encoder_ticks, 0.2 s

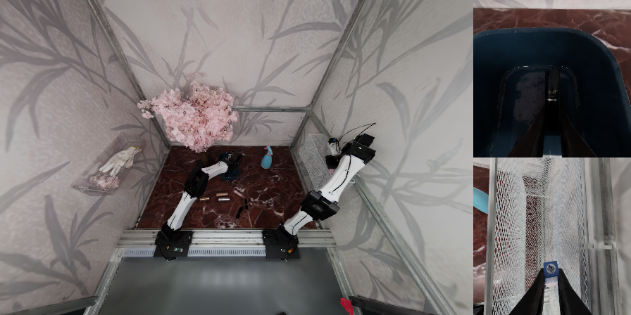R joints -45 101 129 -86 -10 -45, 295 -554 343, 48 -24 -84, -2 -97 26, 20. L joints -38 143 114 -28 -25 -33, 511 -11 25, 64 2 -76, 3 -100 -1, 19. Camera -131 -36 899, 64 -2 -77, -1 -100 2
1541,3201,3510,1068,1929,1534,20,1615,3676,3349,1726,1769,1678,19

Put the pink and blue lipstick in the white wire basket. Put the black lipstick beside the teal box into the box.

1541,3201,3510,1068,1929,1534,31,1615,3676,3349,1726,1769,1678,32
